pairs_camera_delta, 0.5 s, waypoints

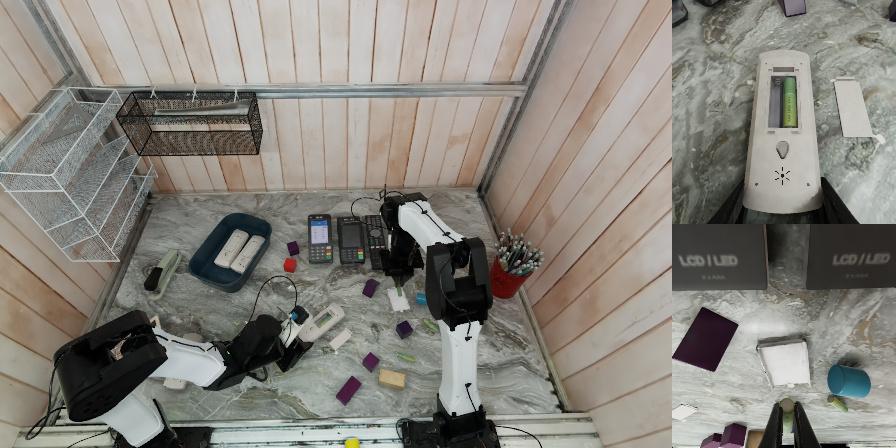R 164 153 950, 3 79 61, 100 -5 1, 9. L -84 285 907, 60 1 80, 65 57 -49, 48. Camera 891, -1 -64 -77

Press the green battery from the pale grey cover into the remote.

R: position x=-143 y=+21 z=-54 rotation rx=+9.1 ry=+22.3 rz=+28.8 grip=-7 | L: grip=-7
